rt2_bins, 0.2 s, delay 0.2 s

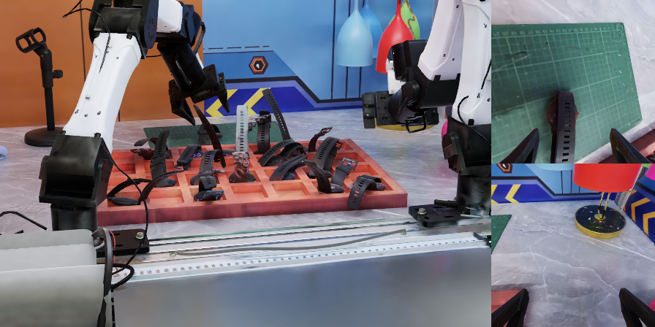R 374 -317 82, 91 -15 -40, -14 -99 4, 96. L 528 22 66, 35 -43 -83, -24 -90 37, 74. Camera -1071 299 471, 93 -21 -30, -22 -98 0

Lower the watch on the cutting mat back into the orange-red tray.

0 128 128 128 128 128 128 0 131 127 116 128 130 128 58
